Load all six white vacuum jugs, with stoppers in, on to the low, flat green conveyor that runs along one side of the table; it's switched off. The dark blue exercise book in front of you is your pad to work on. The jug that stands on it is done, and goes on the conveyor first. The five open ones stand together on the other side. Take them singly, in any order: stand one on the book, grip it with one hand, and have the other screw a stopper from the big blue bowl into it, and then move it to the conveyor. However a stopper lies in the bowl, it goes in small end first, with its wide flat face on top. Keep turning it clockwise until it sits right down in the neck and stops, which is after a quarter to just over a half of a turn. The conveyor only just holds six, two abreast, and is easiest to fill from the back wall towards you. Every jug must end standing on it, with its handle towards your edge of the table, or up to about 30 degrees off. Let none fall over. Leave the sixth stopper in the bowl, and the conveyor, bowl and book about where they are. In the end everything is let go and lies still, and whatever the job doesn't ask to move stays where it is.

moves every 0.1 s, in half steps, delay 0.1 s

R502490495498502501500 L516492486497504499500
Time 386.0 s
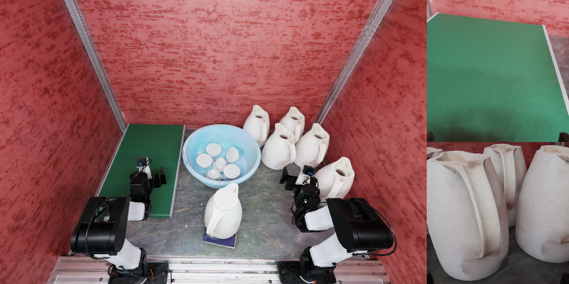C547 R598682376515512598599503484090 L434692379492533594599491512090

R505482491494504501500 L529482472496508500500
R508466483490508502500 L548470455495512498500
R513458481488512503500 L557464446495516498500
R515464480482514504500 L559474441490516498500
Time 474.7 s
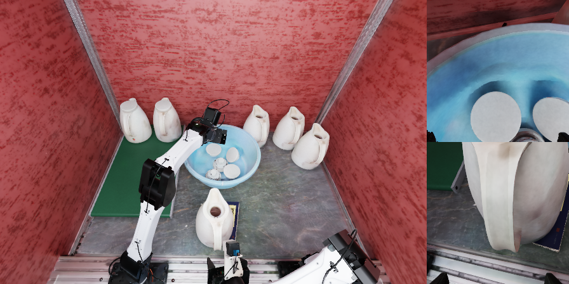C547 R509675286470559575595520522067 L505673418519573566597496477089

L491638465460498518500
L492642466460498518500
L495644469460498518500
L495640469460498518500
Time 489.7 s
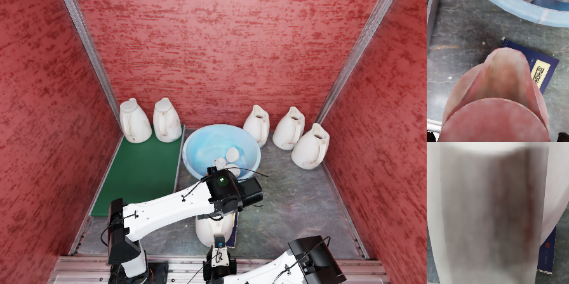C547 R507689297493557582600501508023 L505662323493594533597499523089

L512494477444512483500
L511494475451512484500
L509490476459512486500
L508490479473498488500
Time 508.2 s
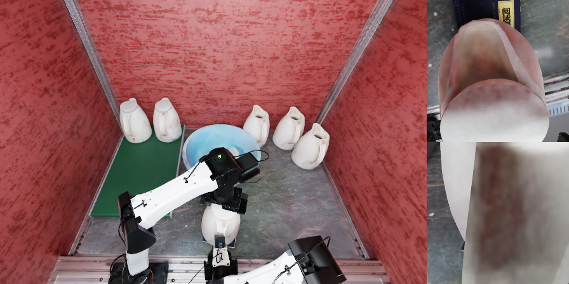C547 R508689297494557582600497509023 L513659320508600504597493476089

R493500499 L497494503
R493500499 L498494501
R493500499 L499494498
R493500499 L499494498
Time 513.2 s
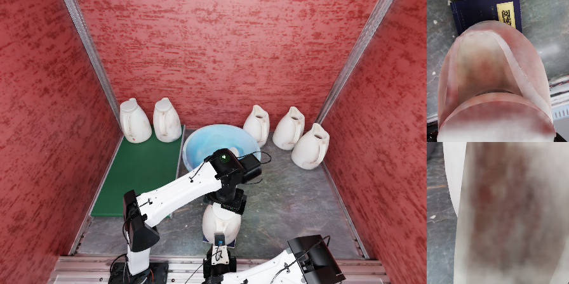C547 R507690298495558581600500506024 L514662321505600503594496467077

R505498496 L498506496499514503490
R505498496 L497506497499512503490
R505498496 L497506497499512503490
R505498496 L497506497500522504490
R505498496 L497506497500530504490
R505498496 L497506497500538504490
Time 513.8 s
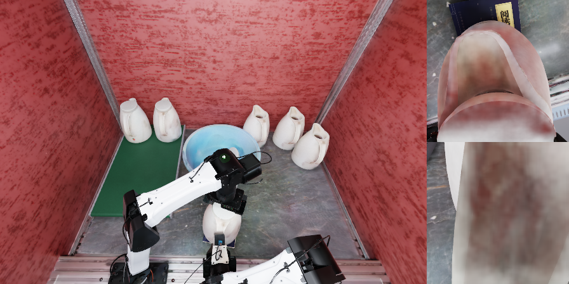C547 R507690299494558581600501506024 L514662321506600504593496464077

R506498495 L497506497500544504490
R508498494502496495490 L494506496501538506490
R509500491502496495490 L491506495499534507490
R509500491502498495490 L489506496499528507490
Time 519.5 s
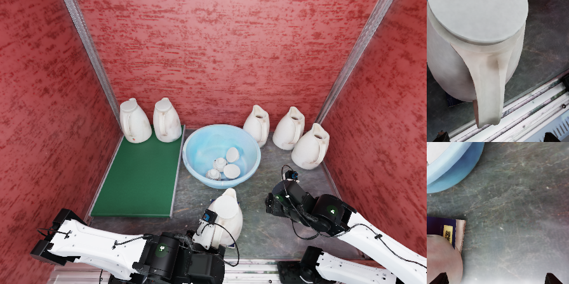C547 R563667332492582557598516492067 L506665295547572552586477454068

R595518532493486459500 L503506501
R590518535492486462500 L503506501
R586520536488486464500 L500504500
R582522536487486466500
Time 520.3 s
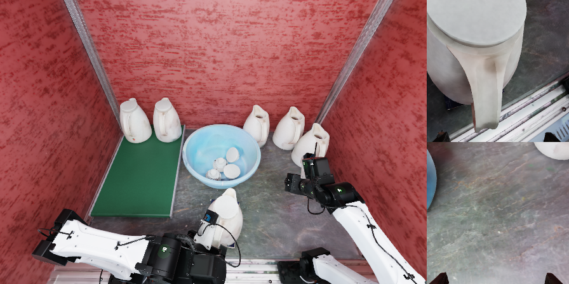C547 R586667352505580560599506484067 L507666295546571553586478454068

R570504543488484479500
R569502542491484480500
R568506540489484481500
R570510539490484483500
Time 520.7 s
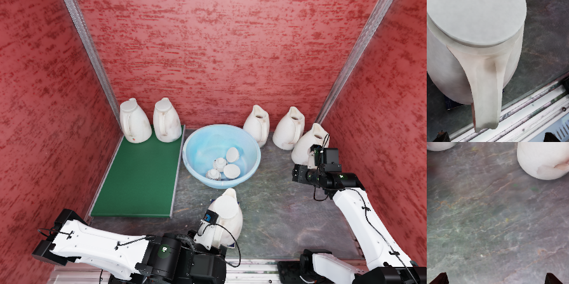C547 R597666362507578562599504484067 L507666295546571553586478454068

R569510537488486483500
R571510536489486485500
R571512536489486485500
R571514536489486485500
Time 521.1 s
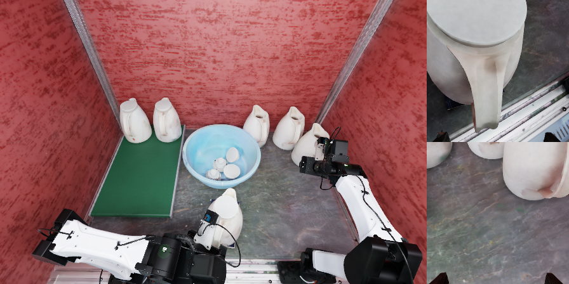C547 R607666372508577563599503483067 L507666295546571553586478454068

R571516536490486487500
R571518536488486488500
R572518534489488490500
R563518529489488490500
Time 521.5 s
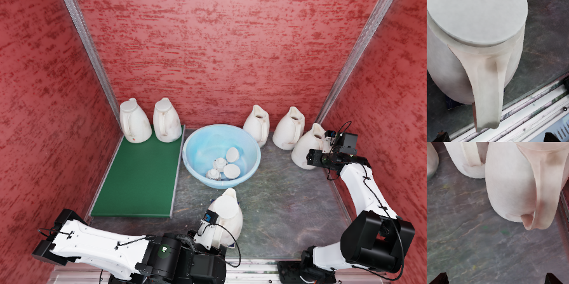C547 R618666383509575566599503483067 L506666296546571553586478454068

R555520520487488490500
R544520511487488490500
R539522504485490491500
R533524496483490490500
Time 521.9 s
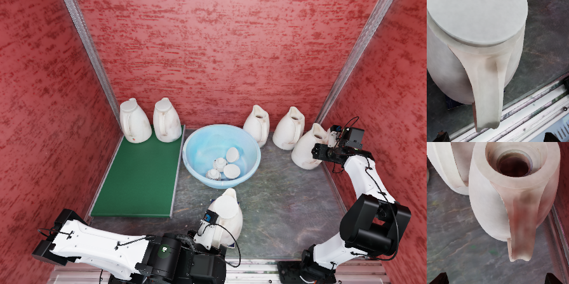C547 R625666389508573568599504484067 L506666296546571553586478454068

R529526491483490490500
R527528488483490490500
R527528486482492493500
R525528487482492493500
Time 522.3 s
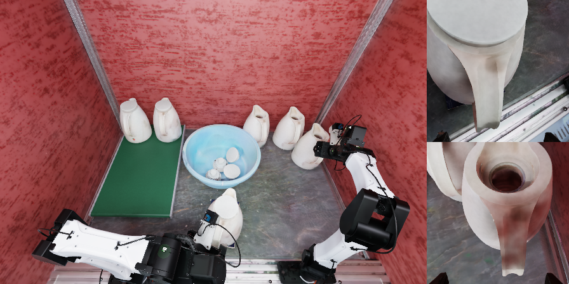C547 R627666392508572569599503485067 L506666296546571553586478454068

R525528487482492493500
R523530483481492491500
R522530479481492491500
R518530477481492491500
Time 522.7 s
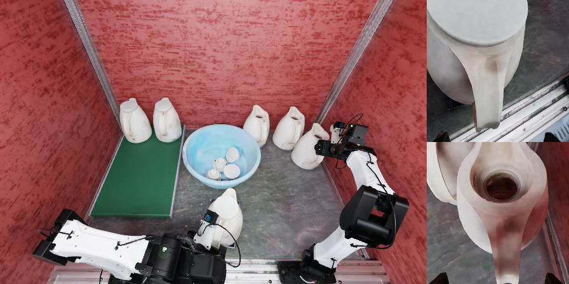C547 R629666394508572569599503485067 L506666296546571553586478454068

R515530474481492491500
R515528474481492491500
R515530474480494494500
R515530474480494494500
R510530474480494494500
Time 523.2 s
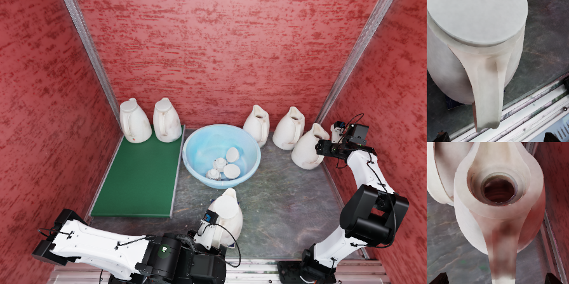C547 R631665394509572569599502485067 L506666296546571553586478454068

R501530473481494496500
R497524477483494497500
R497516484488498499500
R500510489493500499500
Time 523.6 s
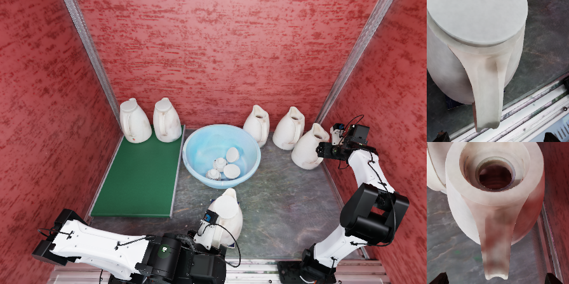C547 R631668392508576564599499489067 L506666296546571553586478454068

R499504494
R501502497
hold
hold
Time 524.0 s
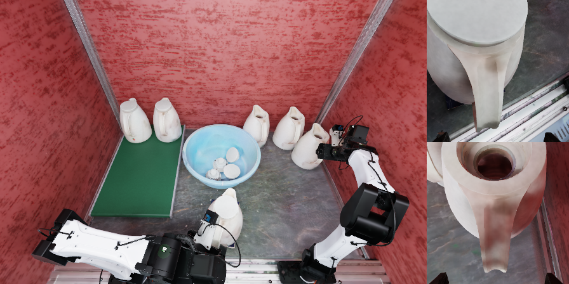C547 R631669391508578562599499488067 L506666295546571553586478454068

hold
R501508506501500502500 L502508505502498504500
R501518513497500503500 L505518511502494510500
R502536523494500505500 L510536522504490518500
R503546531492500506500 L513546529503486523500
R500538529494498505500 L510536528504486518500
R499528527495500504500 L511526526501488513500
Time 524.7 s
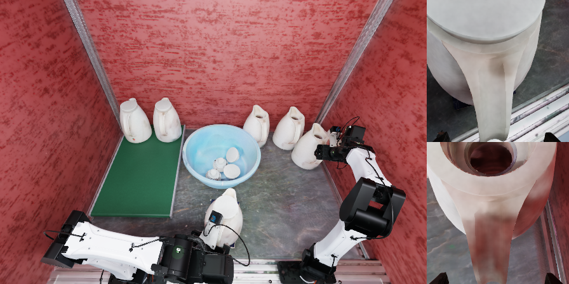C547 R632677393506581558599501488067 L508673299534575556590490459068

R498518525 L512516523501490508500
R500514524499500503500 L511516524501490508500
R496516519 L510514517501492506500
R496512519 L511510515502494505500
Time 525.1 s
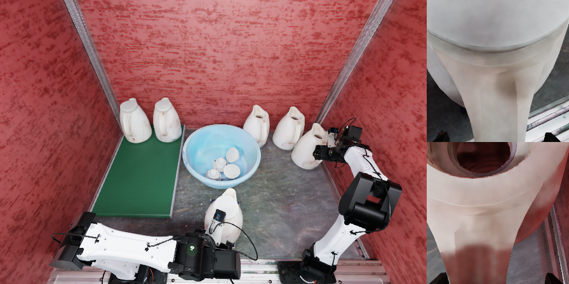C547 R633680396506583556599501488067 L508677302527577558593496463068

R493512518499498503500 L511508515502494504500
R494510520 L511508515502494504500
R495510522 L509508516502492504500
R492510517 L510506513502494504500
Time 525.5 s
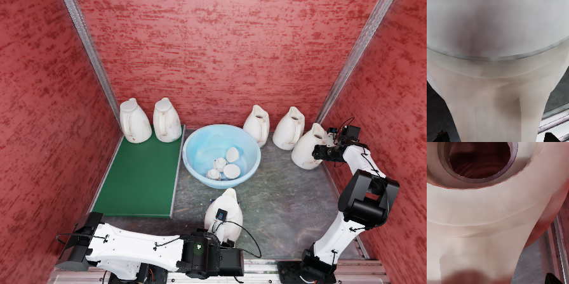C547 R633682397505583555599502488067 L509679303523578558594499465068

R492508517501498502500 L510504513501494502500
R494504516 L507502510
R495500513 L506500508
R494498511 L505498506
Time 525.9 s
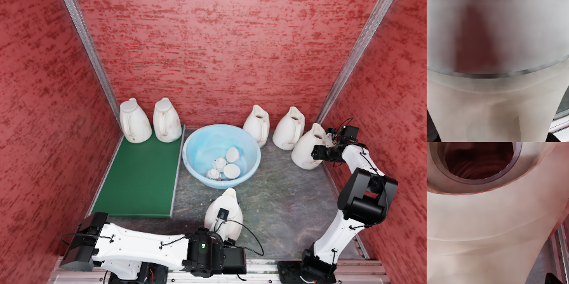C547 R633684398504584554599502489067 L509680304521578559594501466068

R493498510 L505498506
R493498510 L505498506
R493498510 L505498506
R493498510503500501460 L506498504502498499460
R495498509503500501460 L503498503502498499460
R496498506501500502460 L501498502502498499460
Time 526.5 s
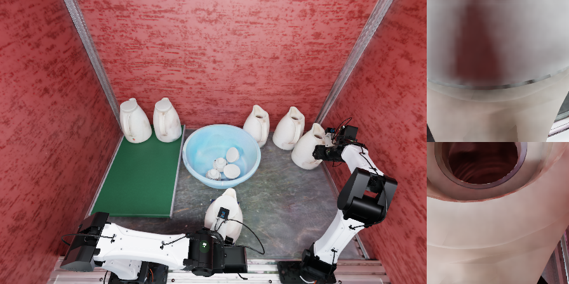C547 R633683399504583555599502489029 L510680304521578559594500467029

R499500503501500502471 L501498502502500499470
R501500502501500502477 L501498502502500499477
R500500500501500502477 L501498502502500499477
R500500500501500502477 L501498502502500499477
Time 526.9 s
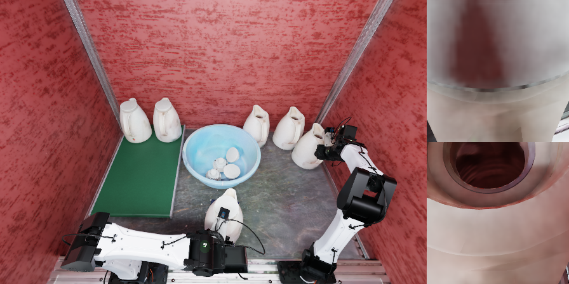C547 R633683399504583555599502489024 L510680304521578559594500467024

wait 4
R499482507504500500490 L503482507505498496490
R502466514510498498490 L507466510508498494490
R507426521517498495490 L508426512511496491490
R510386528527496492490 L509386511514496487490
R517356510526496490490 L498370510514496487490
R524336489526496490490 L479376512514494492490
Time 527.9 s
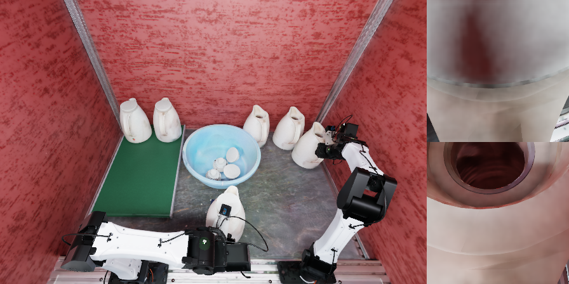C547 R632678401503582556599504490024 L513669304524577559594496467024

R510336458524500489490 L437396526516492497490
R503364457521502488490 L438428528515494500490
R481362447523502488490 L417428539516492497490
R467374445525504487490 L416432546515492495490
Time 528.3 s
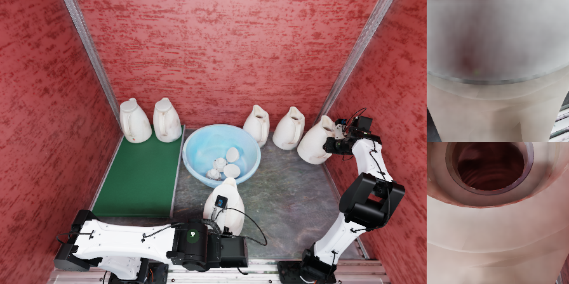C547 R634665396504580559599504488024 L506658305524576561595496468024

R457386438525508487490 L410434553517490495490
R452398436524510489490 L411440551517492495490
R450414437522510490490 L411456546514494498490
R452428436520512491490 L409470542513494501490
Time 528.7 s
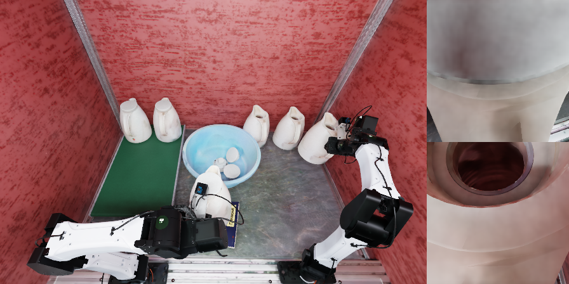C547 R626655386506578563599504485024 L493650312524573564596492473024

R455440437517514490490 L412480539511494504490
R453448438517514490490 L415486536509494505490
R451450439518516492490 L421488533506494504490
R454454440518516492490 L426494531505496502490
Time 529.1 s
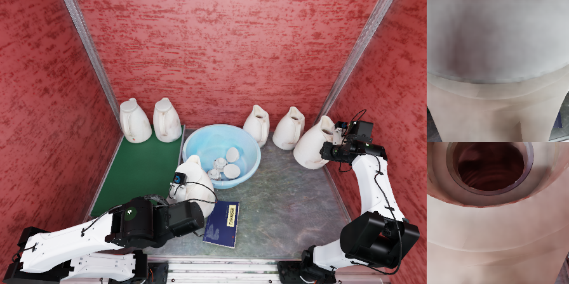C547 R615654376508578563598505482024 L478647318518572568598494481024

R454456440516516493490 L437492530504496500490
R454458442516516493490 L449490529504498500490
R455462443516516493490 L465486531505500498490
R457466443517516495490 L475484533506502495490
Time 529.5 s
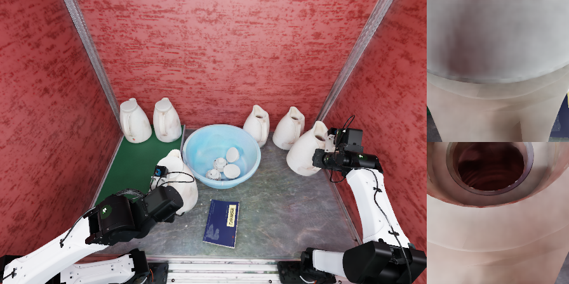C547 R604653366508578562598506480024 L465647323510573568599497489024

R459468442515516495490 L481480537509502491490
R461468443515516495490 L487476541511502491490
R461470443515516494490 L492472545514504492490
R463474442515516494490 L494468551516506491490
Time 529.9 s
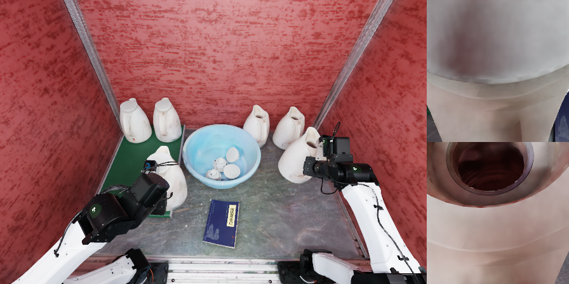C547 R592652357507578562598507480024 L457647327504574567600499496024

R470476443515518494490 L498464554517506490490
R475480443515518495490 L495460562520506491490
R477480443515518495490 L493454569523508492490
R490480452515518495490 L497452567525508491490
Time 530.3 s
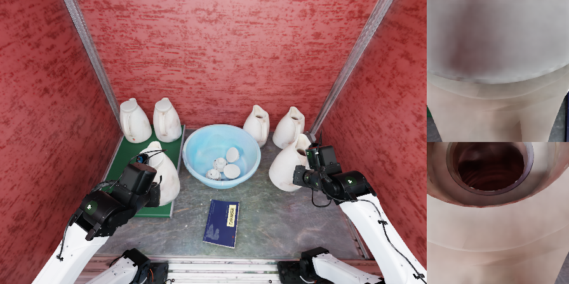C547 R580653347505579561598508482024 L450647332499574567600500502024

R490482454515516495490 L492448576527510492490
R490486454515516494490 L487442584530512493490
R502486464515516494490 L489438579532512492490
R500488465515514494490 L485434583533514496490
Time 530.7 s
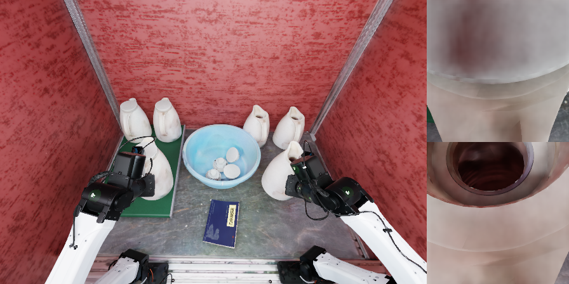C547 R571654338502580559599508486024 L443649340494576564600501507024

R503488468515514494490 L483430589533516496490
R501488469516514491490 L478426593535516495490
R495490469516510493490 L469428597536516497490
R497490473517510490490 L469428597537520499490
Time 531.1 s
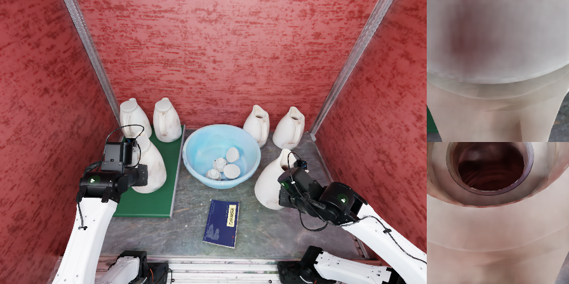C547 R565656330500582557599509488024 L436649349494577563600501508024

R498490477519510489490 L468428595538520501490
R495488478519510489490 L462428598538520501490
R491484480522508490490 L460428597536520502490
R491480484525508491490 L459428595536520502490
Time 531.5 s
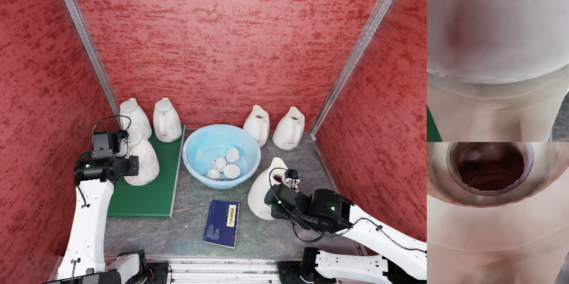C547 R557660322499584554599506492024 L426650358494578562600501508024

R480474485527506492490 L457438591532520503490
R472468486528504494490 L457448585528520503490
R468466488531502495490 L457456580525520502490
R464466492530502498490 L454462579522518501490
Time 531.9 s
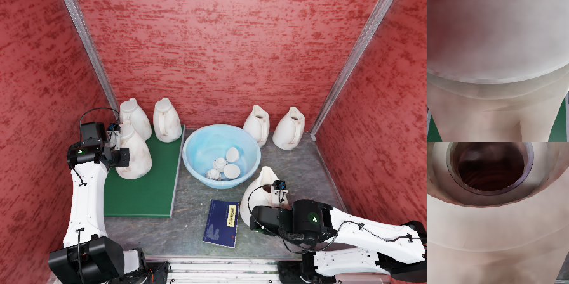C547 R547662313498584554600504497024 L415652366495580560600501507024

R461466496531500497490 L452466580522518499490
R458464499531500497490 L454466579522518499490
R452468501530498498490 L456468574522518499490
R451470502529498496490 L460472568519518498490
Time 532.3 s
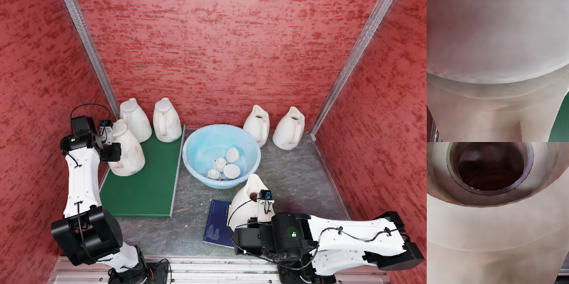C547 R536663306497584554600504499024 L405657374496583556600501507024

R450472505527496497490 L463472565518518496490
R445474505527496497490 L477468556520516496490
R443476505525496498490 L488464547523516497490
R443476505523494498490 L500460539523516497490
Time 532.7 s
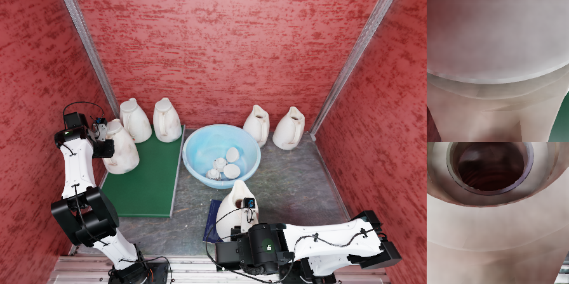C547 R524665301496584554600504501024 L397661378497585553600500506024

R469472514523496498490 L505454537524516496490
R478472514523496498490 L510450537525514498490
R483472516523496497490 L513450534525512498490
R480474513523494497490 L514450531525512498490
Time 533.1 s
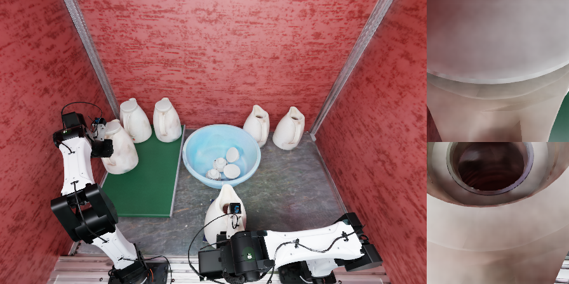C547 R515666299493584553600506503024 L396661379498585553600500505024

R482476514524494494490 L514450531525512498490
R489476516522496495490 L515450533525512498490
R494472520522496495490 L514454531525512498490
R504470524523496497490 L510462526521510497490
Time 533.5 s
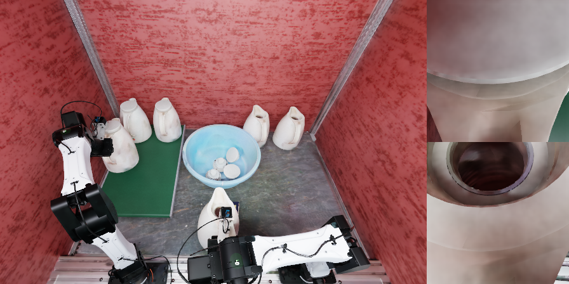C547 R509668296493584553600505504024 L397659381499583556600499502024

R508470523522496495490 L508472518516508497490
R505470522522496495490 L506480508511504500490
R503470521522496495490 L503488503506502499490
R502472519522496495490 L502492499
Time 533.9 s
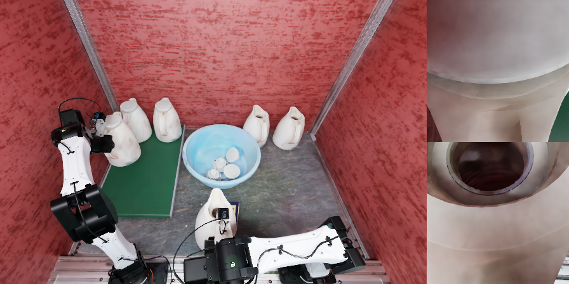C547 R507668296492584553600506505024 L398656384502579561600498499024

R505472522522496495490 L502496495
R511470524522496495490 L500496496
R514468527522498495490 L500496496
R517466528522498495490 L500498496
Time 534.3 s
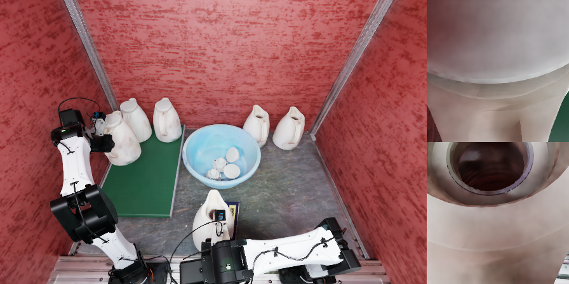C547 R506669295492584553600506505024 L398655384503578562600498499024

R517466528522498495490 L500500496
R518468527522498495490 L501502497
R518468527522498495490 L501504497
R518470527522498495490 L501506497
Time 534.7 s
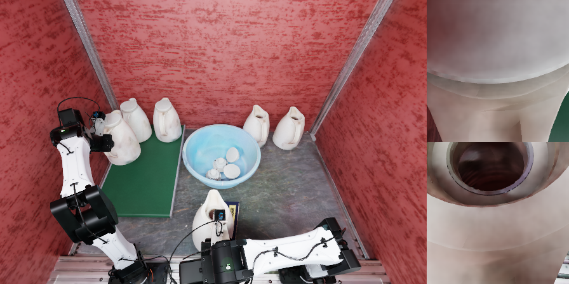C547 R506668295493584553600505505024 L398654383502578562600498499024

R514470527521498497490 L499506498
R509474525520498500490 L501506497
R503476521516498502490 L501506497
R501480517512498503490 L499506498
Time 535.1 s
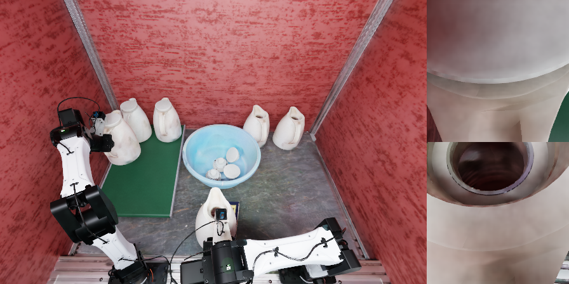C547 R508667297495581558600502506024 L398654383502578562600498499024

R500484511508498503490 L499506498
R501488506 L501506497
R502492504 L501506497
R501496502 L499506498
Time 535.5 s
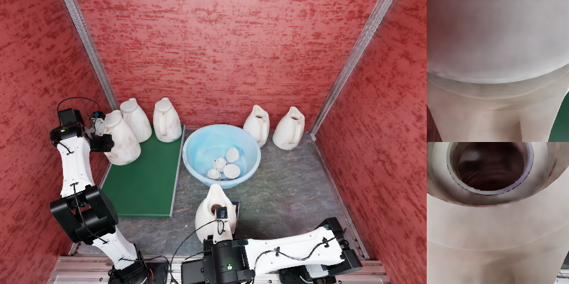C547 R508665298494579561600503507024 L398655383502578562600498499024

L499504498
hold
hold
R499504498
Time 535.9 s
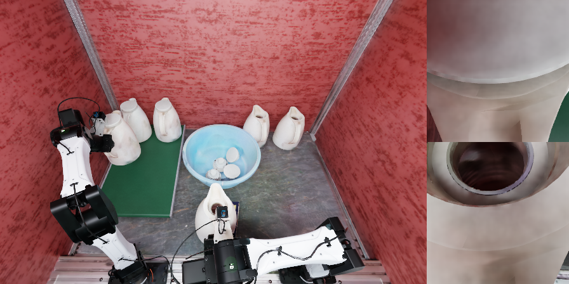C547 R508664298493579561600503507024 L398655383502578562600498499024

R499504498
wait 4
R499512503 L499510503
R501520506 L500518504503500501490
R501538513497502499490 L500538509506498504490
R502550519 L498544516511498506490
R500552524496504500490 L495540524517498508490
